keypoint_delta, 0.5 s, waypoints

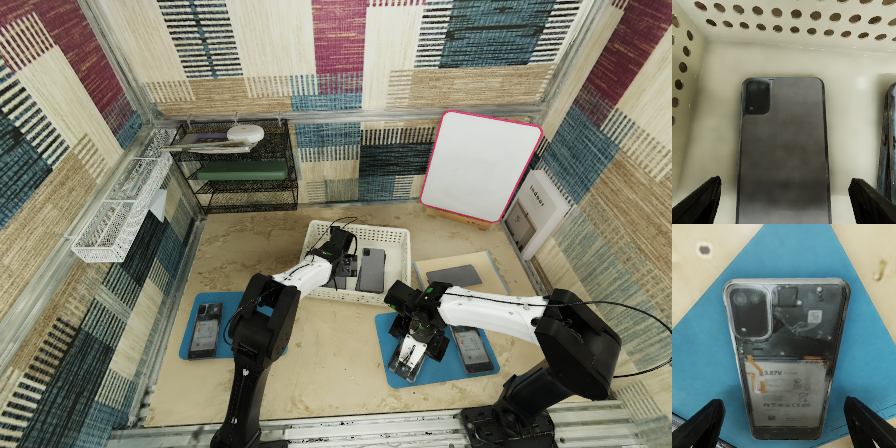R 191 839 293, 1 100 0, -85 1 53, 91. L -20 838 548, 3 83 56, 100 0 -6, 91. Camera 879, -2 76 65, 100 2 0

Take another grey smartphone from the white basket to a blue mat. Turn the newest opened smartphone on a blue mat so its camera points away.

R499519502505499499497500503 L498520495505500498496500499
